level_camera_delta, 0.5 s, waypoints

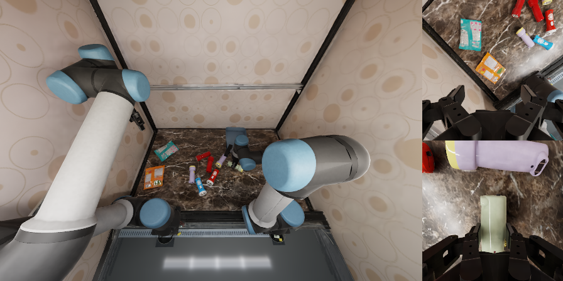R 176 847 470, 1 100 -1, 47 0 88, 34. L -343 416 444, 0 100 0, 77 0 -64, 85. Camera 884, 0 77 64, 100 0 0

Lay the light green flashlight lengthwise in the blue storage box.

R500409508501502500466 L500500500
